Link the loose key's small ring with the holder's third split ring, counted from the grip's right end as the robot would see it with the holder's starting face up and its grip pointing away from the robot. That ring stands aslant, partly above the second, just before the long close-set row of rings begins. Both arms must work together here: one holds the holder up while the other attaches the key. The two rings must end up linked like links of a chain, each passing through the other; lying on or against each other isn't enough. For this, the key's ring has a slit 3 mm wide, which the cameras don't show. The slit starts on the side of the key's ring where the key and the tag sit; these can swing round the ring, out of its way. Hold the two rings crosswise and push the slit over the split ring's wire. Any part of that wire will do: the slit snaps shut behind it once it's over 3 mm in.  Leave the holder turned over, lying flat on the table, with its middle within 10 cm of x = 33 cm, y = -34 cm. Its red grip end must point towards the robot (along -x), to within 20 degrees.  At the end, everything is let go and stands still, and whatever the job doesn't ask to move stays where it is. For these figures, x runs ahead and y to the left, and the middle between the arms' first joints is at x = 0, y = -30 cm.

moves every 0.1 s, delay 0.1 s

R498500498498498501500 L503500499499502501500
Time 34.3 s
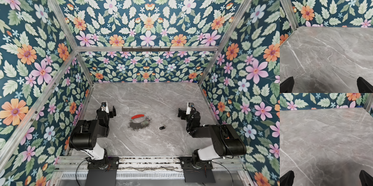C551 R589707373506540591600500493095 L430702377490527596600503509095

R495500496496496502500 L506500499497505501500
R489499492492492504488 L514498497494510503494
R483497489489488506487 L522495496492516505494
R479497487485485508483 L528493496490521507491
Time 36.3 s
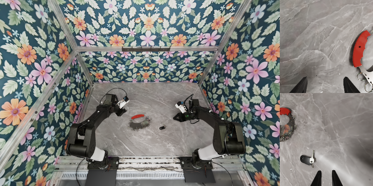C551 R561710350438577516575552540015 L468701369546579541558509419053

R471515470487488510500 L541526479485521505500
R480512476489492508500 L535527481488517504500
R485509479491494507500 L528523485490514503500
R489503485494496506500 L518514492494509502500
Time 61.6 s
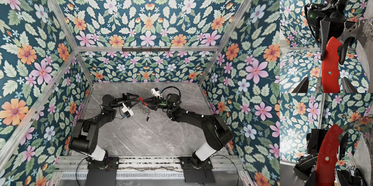C551 R501653354401492507494598518028 L491654361598494517506600503051

R503497496505498500490 L465498493490487505500
R505499497507497499490 L467501495486485506500
R511504498511496497490 L468508499481483507500
R515510498515494494490 L467515503477480507500
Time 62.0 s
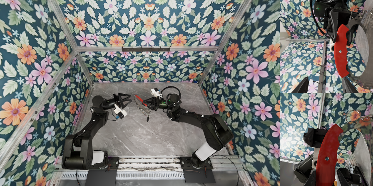C551 R501654353400493504494598520028 L481647357596497528502600504051

R521517499519493492490 L467517506476480507500
R523522498522491489490 L467513506478480507500
R524524496523489488490 L471512505481482506500
R524524494524488487490 L476513502483485505500
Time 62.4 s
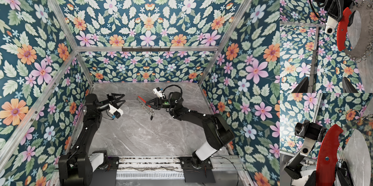C551 R508659354400502497500592540028 L470647358587510549496599487051

R525525492524488487490 L483514501486489503500
R526528490523487487490 L487511501489492503500
R528532488522486486490 L492508501492496502500
R529536485520486486490 L495504500495497501500
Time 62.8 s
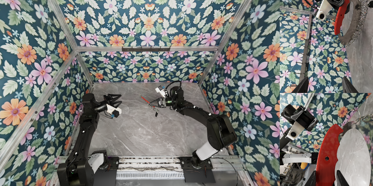C551 R514663356401514492506579561028 L466649358582517555495597477051

R530541483518485485490 L497502500497499501500
R531547481515485484490 L498502500
R533548480514486483490
R533545478514486484490 L498499500
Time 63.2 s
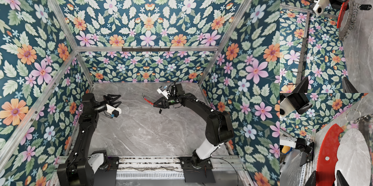C551 R522671357406532488509556583028 L465650358581519555495596474051

R532540478514486485490
R530536480515486486490
R530534482515486486490
R530532484514487486490
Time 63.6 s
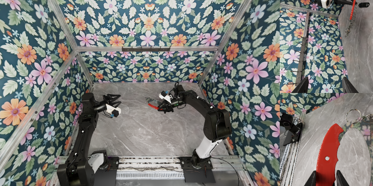C551 R530680355413547487506536593028 L465650358581520555495596473051

R530532485514488486490
R530533484513488486490
R530533482513488486490
R530533480512488486490
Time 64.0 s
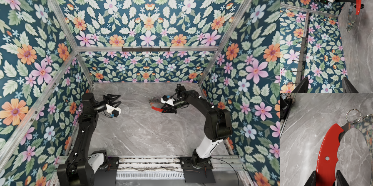C551 R538688357421561492499513599028 L465650358581520555495596473051

R522522481507491490490
R520518483507492492490
R518517483507493493490
R519519481506493493490
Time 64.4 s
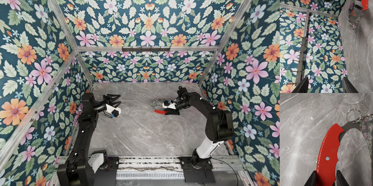C551 R544694356429571496491497600028 L465650358581520555495596473051

R515515482502495494490
R513513483500496495490
R511513483499496496490
R512514481498496496490
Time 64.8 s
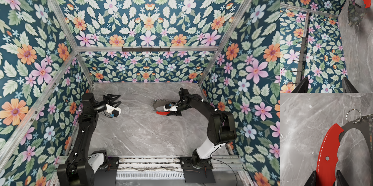C551 R548697357434575501486486598028 L465650358581520555495596473051

R511514481498497496490
R510512481497497497490
R510512480497497497490
R510511481497498497490
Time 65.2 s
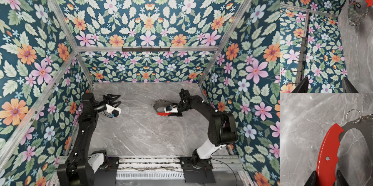C551 R550699357437578504482480596028 L465650358581520555495596473051

R508510480495499498490
R505509480493499499490
R504508481492499500490
R503508480491500500490
